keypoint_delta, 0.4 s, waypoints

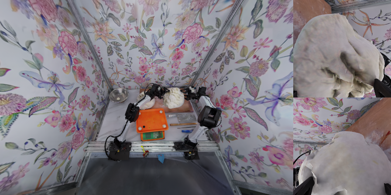R 393 680 608, -71 36 61, 44 90 -1, 93. L 219 681 608, 91 31 28, 34 -94 -3, 93. Camera 893, 0 78 63, 100 0 0

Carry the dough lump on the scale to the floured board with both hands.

R483540503489469469456472485 L532504496500484487512487502
